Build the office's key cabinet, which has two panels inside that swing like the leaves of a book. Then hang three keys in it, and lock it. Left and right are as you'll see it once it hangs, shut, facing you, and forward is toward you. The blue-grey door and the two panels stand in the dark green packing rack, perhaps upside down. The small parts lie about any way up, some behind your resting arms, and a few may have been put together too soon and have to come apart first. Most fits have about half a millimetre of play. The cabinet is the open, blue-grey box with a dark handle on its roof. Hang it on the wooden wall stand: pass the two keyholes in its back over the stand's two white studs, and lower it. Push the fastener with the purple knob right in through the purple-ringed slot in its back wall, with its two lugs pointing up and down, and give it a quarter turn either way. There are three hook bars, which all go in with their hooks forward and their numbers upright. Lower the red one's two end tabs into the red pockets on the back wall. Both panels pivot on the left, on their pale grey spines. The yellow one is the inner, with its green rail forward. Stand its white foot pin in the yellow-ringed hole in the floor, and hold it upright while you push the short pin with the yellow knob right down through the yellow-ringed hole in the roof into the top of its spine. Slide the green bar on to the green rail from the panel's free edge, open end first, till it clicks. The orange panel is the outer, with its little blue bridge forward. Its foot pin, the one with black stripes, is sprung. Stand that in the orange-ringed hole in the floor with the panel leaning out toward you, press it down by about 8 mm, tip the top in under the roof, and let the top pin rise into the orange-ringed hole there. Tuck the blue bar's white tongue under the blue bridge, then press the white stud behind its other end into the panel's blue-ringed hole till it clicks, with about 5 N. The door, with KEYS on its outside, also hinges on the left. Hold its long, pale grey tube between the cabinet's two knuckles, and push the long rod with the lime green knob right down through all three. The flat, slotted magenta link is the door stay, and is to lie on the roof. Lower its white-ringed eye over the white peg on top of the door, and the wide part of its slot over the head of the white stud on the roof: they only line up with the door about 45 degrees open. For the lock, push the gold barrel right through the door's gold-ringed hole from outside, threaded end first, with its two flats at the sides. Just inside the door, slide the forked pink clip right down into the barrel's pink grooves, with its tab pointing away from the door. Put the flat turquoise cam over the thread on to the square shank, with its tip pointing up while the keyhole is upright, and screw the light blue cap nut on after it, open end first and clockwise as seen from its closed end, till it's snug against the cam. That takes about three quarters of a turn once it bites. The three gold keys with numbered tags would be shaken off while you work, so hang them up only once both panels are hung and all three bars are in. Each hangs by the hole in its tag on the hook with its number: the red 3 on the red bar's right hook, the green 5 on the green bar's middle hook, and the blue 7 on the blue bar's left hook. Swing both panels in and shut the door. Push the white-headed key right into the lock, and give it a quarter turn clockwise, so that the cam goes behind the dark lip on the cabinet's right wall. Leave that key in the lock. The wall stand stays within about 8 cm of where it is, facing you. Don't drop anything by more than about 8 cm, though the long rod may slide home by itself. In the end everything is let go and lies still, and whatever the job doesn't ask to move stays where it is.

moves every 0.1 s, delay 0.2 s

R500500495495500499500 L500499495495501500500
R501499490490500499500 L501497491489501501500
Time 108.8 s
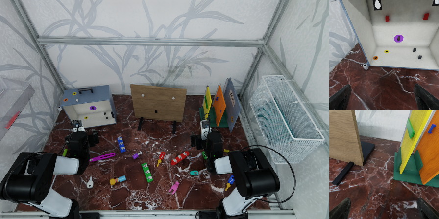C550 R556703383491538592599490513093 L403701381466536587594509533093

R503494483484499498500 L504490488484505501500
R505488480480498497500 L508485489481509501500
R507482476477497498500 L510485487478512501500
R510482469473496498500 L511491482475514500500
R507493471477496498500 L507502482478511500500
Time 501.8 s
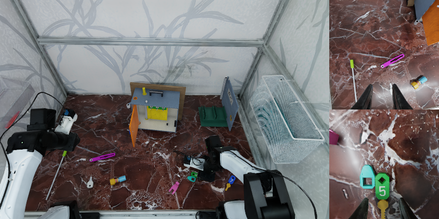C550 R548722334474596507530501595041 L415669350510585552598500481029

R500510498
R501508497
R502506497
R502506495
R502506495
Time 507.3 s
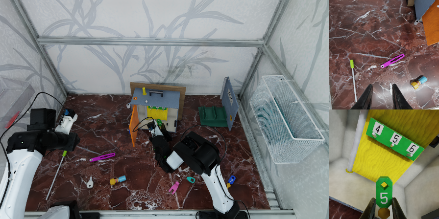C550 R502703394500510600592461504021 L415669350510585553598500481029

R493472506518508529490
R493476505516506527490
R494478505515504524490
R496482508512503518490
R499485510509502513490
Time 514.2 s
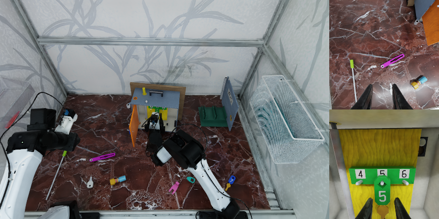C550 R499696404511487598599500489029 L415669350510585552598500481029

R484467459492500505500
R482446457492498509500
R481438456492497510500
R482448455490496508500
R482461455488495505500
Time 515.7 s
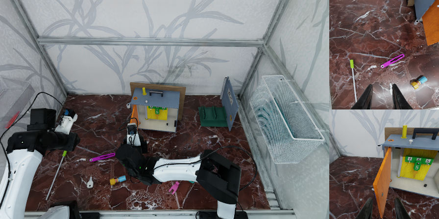C550 R472675362482523596598502518029 L415669350510585552598500481029

R495500503
R495500506
R496499508500500500500
R496497509
R497495511
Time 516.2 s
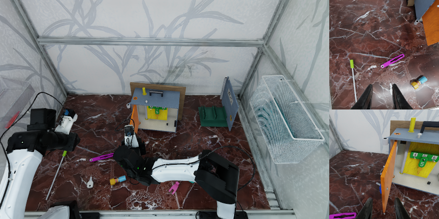C550 R470678361480526594598500521029 L415669350510585552598500481029

R498493511
R497492508
R497490505
R497488504
R498488504
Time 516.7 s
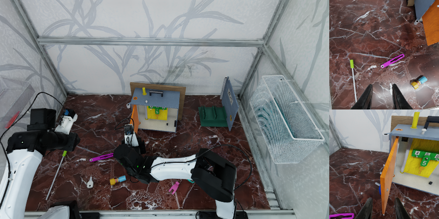C550 R470680363480527594598500521029 L415669350510585552598500481029

R498488504
R498489504
R499490503
R500494502
R501498501
R501498500
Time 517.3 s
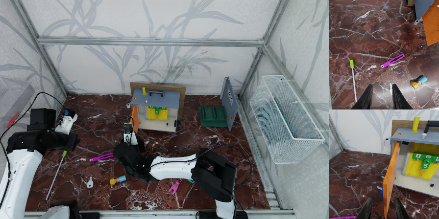C550 R469677364479525595598502521029 L415669350510585552598500481029

R501498500
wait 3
R500502506500501499500
R499504512
R497507520
R495510525
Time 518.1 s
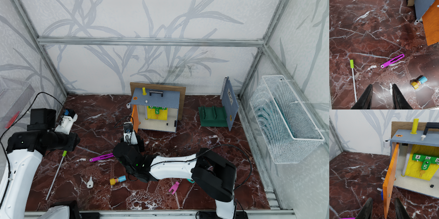C550 R469676365480525595598502520029 L415669350510585552598500481029

R499510520499501499500
R503508513499502500500
R513505504499505500500
R521503499499508501500
R529504498499509500500
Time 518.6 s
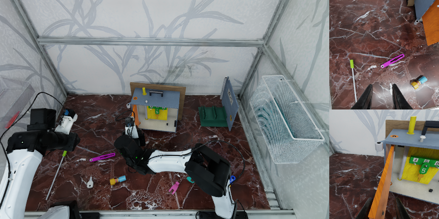C550 R471679373486525596599500515029 L415669350510585552598500481029

R536504498498508500500
R540502500499506500500
R540497503500503501500
R537495505
R532495507
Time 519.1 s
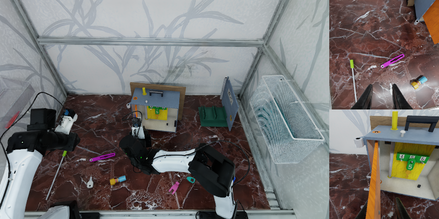C550 R482681374495526596600499506029 L415669350510585552598500481029

R527495508500498502500
R524495509500497502500
R522495511500496502500
R521496513500496502500
R519496515500495502500
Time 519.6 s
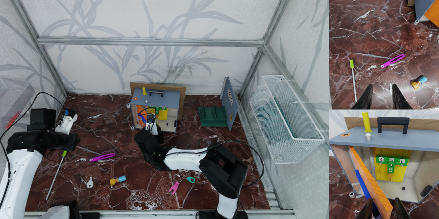C550 R495681380499526597600499502029 L415669350510585552598500481029

R518496516500495501500
R516496517501495501500
R514496517501495501500
R510496517501494502500
R507498517500494501500
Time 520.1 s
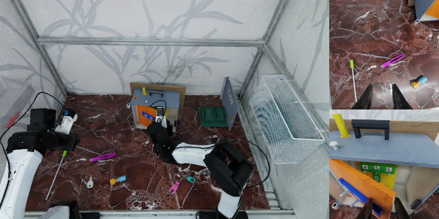C550 R505680389499526597600500501029 L415669350510585552598500481029

R501499511500494501500
R497500509500495501500
R495500509500495501500
R495500511500495501500
R498500512500496501500
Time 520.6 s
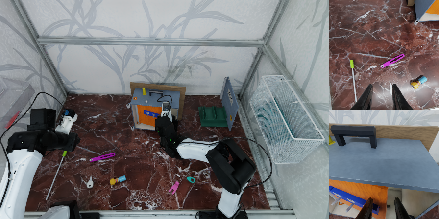C550 R508679394498525597600500503029 L415669350510585552598500481029

R497501510500496501500
R496501509500496501500
R495501507500496501500
R495500507500496501500
R495500508500497501500
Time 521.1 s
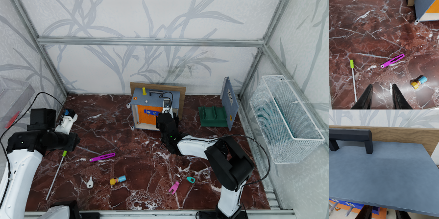C550 R510679398497526597600500503029 L415669350510585552598500481029

R495500507500497501500
R495501505500497501500
R495503502500497501500
R495503500500497501500
R495502500500497501500
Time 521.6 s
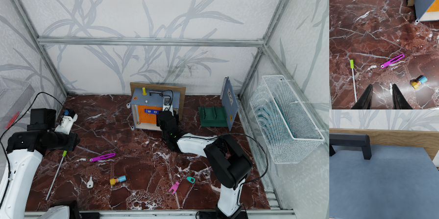C550 R510679401497525597600500503029 L415669350510585552598500481029

R495502500499497501500
R495502500500497501500
R495502500
R497502500
R498501500
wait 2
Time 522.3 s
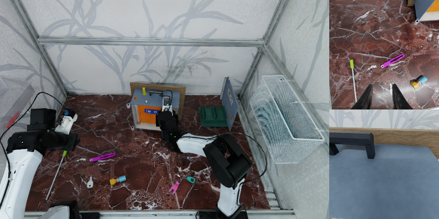C550 R509679401494525597600501506029 L415669350510585552598500481029

hold
hold
R501500490499500499513
R502498481499501499513
R504504467495500497507
R507506457493499495500
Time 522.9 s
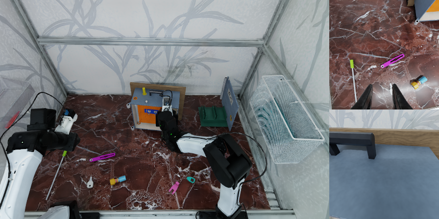C550 R509680400494526596600501506041 L415669350510585552598500481029

R507504458493499496500
R518511465490500495500
R529520471486501493500
R534526473484501492500
R537526474482501493500
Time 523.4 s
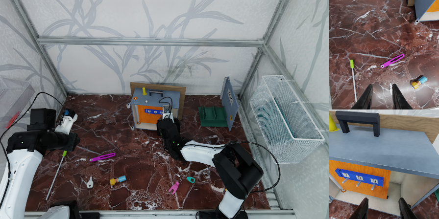C550 R511683387493535593599495509042 L415669350510585552598500481029

R541527476480502494500
R539525477481502495500
R539526475480502497500
R540527472479502498500
R537525472480502498500
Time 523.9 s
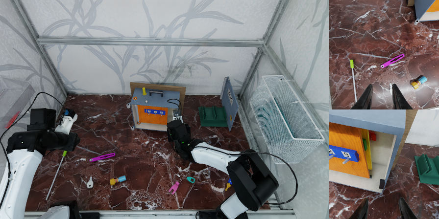C550 R525690382498552585599491508042 L415669350510585552598500481029

R538524470479503500500
R537524468479504501500
R535522469480504501500
R535522467480505502500
R535521464479506503500
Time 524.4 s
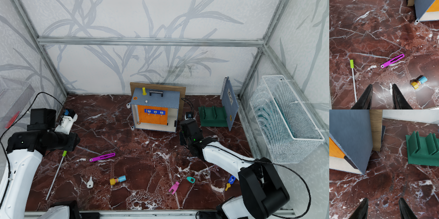C550 R540696375502569572600492504042 L415669350510585552598500481029

R531518466481506503500
R531517464481507504500
R531517462480508505500
R527514466483508504500
R527512463483509505500
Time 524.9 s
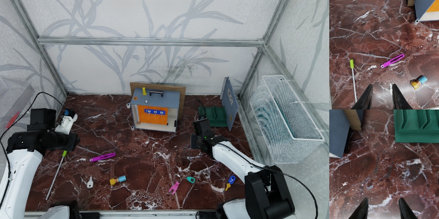C550 R553701367505582557600497496042 L415669350510585552598500481029

R527511461482510506500
R522508466485509505500
R523507464485511506500
R524506461484512507500
R517503468487509506500
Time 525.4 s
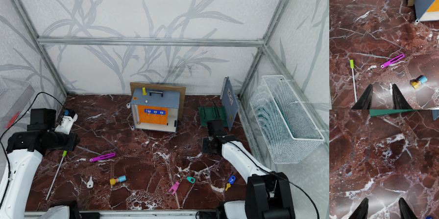C550 R565705358507591541598500482042 L415669350510585552598500481029

R519503465487512506500
R519502462486513507500
R523501458485516508500
R525501454484518508500
R521501453484518508500
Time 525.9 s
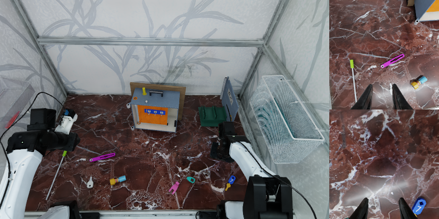C550 R575708348506596526593504464042 L415669350510585552598500481029

R517501454484517508500
R509499464488512506500
R506499467489511505500
R506499470490510505500
R507500471491511504500
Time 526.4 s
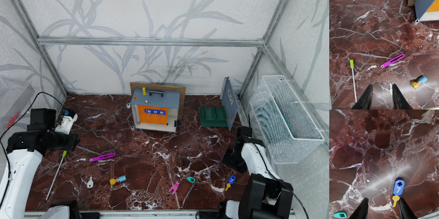C550 R584709336503599511584503445042 L415669350510585552598500481029

R505500474492509504500
R499503479493505503500
R496506482493503503500
R494509483494502503500
R495512482493502503500
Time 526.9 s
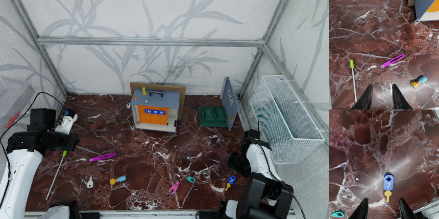C550 R588710332502600507578503437042 L415669350510585552598500481029

R495513482494503503500
R495513483494502503500
R495511484494502503500
R494509486495502503500
R494506486495501503500
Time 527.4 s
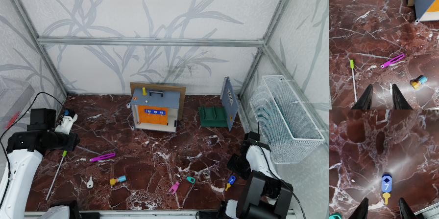C550 R589713331501600505577502436042 L415669350510585552598500481029

R494504486495501502500
R493504486495501503500
R493504486495501503500
R493504485495501503500
R494503487495501502500
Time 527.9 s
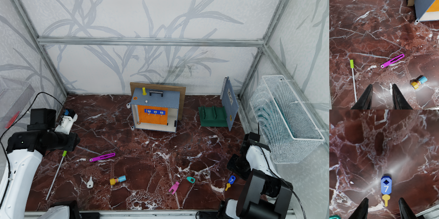C550 R589714331501600505576502435042 L415669350510585552598500481029

R495501490496501502500
R497499494
R498499496
hold
hold
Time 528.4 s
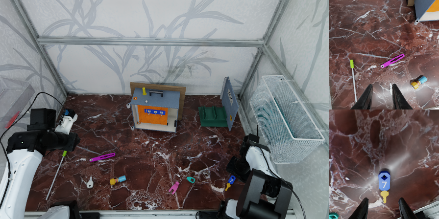C550 R587715328499600501576501435042 L415669350510585552598500481029

hold
R501499502
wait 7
R501506501
R501513501501499499500
R500519500
R500522499
R501520501
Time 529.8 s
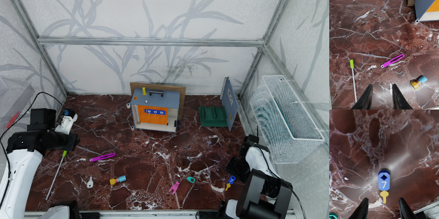C550 R587717327499600501576501434042 L415669350510585552598500481029

R501516502
R501513502
R501512501
R500513499
R499514498
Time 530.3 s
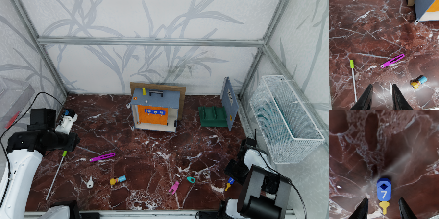C550 R587722328500600502576502434042 L415669350510585552598500481029

R499513498
R500510498
R500507499
R499506498
R499506497
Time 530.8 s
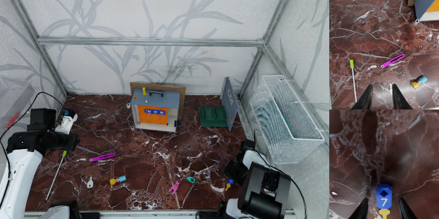C550 R587724328500600503576502434042 L415669350510585552598500481029

R499506496
R499506496497499501500
R499504497
R499502498
hold
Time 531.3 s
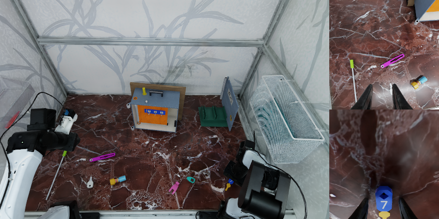C550 R587726327499600501576501435042 L415669350510585552598500481029

hold
R500500500500499500460
R500500500500499500460
R500500500500500500479
R500500500500500500480
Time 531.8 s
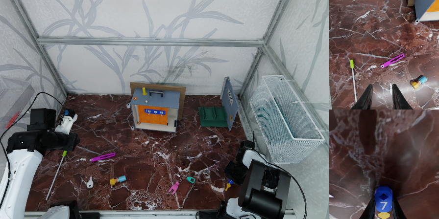C550 R587726327499600501576501435021 L415669350510585552598500481029

R500500500500500500480
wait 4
R498492495498500501490
R496485490496500502490
R497478505501497499490
R499472524508494496490
R502477525509495495490
R494484530509490494490
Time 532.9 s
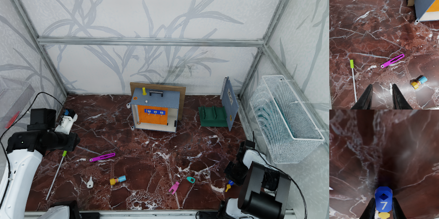C550 R586722328499600500577501437021 L415669350510585552598500481029

R487490533509486493490
R481491541511482491490
R482491546513482489490
R481491548514484488490
R480491549515484487490
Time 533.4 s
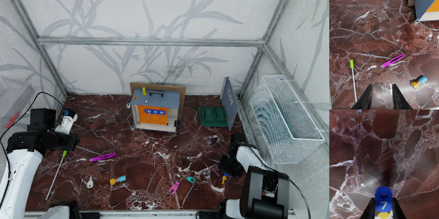C550 R579719338504599510589501455021 L415669350510585552598500481029

R488490539513491490490
R487489539514492491490
R484488541515491490490
R485489536513492492490
R481487538515492491490
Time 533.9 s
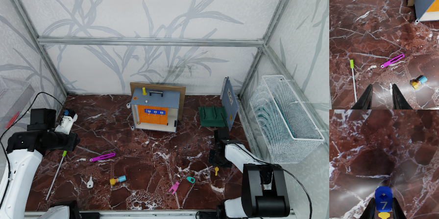C550 R571719348512597522596494474021 L415669350510585552598500481029

R479486541517492490490
R480486537516493492490
R477484539518494492490
R475482541520495492490
R475483537518495493490
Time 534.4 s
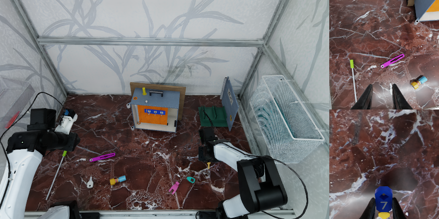C550 R562719357517592535598487488021 L415669350510585552598500481029

R472481538520496494490
R471478539522496494490
R471478537521497495490
R468476537522498496490
R466474538524499496490
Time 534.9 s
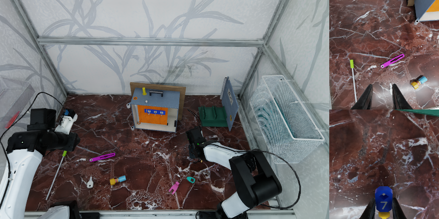C550 R551717365519584551598479498021 L415669350510585552598500481029

R467474535523499497490
R465473534524500498490
R464470533525501499490
R464470532524501500490
R461469530525502502490
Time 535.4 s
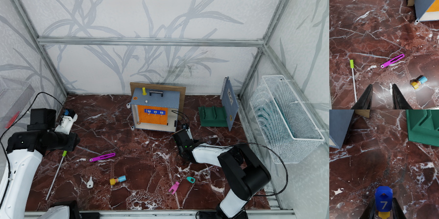C550 R538714373520571567596472501021 L415669350510585552598500481029

R461467529526503504490
R462468527525503504490
R461467525525503506490
R459465525525504507490
R462466522524504508490
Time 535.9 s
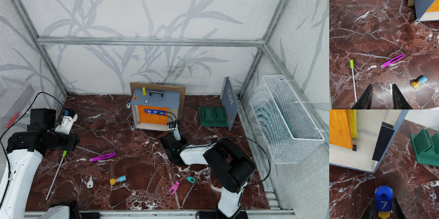C550 R524710380518555582596471498021 L415669350510585552598500481029

R460465520524505510490
R460465518524505511490
R463467516522505511490
R462466514521505512490
R461466512521505514490
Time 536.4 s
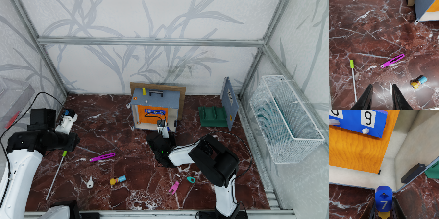C550 R508704385515537592597478493021 L415669350510585552598500481029

R464468511519504514490
R466471509517503513490
R470474508514502512490
R472475508512501512490
R477479506510501510490
